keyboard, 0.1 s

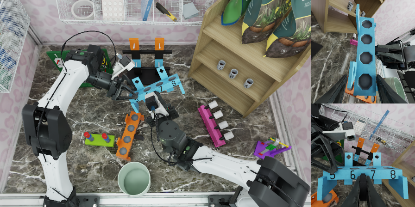R 6 671 323, -26 11 96, 91 -30 28, 13. L -73 700 354, 90 39 -21, 9 -61 -79, 60. Camera 896, 0 91 40, 100 -1 0

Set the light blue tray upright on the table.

R> x13 L> d5 f2 s4 k1 e1
